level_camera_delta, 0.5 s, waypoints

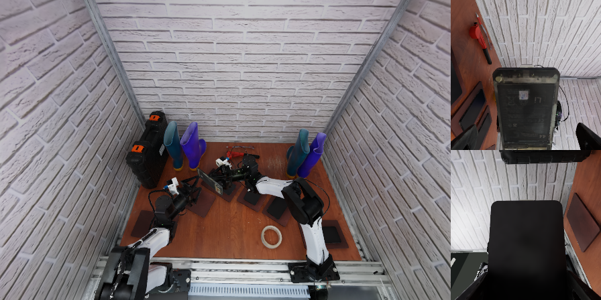R -57 729 431, -97 1 -23, 1 100 -2, 73. L -120 728 409, 60 2 80, -1 -100 3, 93. Camera 936, 1 77 64, 100 -1 0

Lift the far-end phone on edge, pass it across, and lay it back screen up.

R500500500500500500487 L519500518500500500501
